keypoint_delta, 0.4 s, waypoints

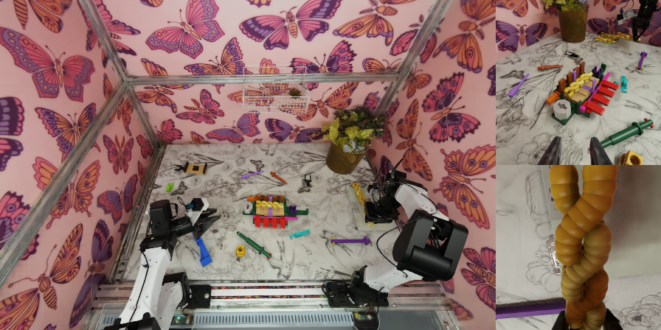R 476 807 367, 1 100 2, 99 -1 -10, 25. L -127 701 344, 83 27 48, 50 0 -86, 28. Camera 885, -1 78 63, 100 2 0

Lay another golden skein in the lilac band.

R368472513534499497481498523 L500500500498500504502500496
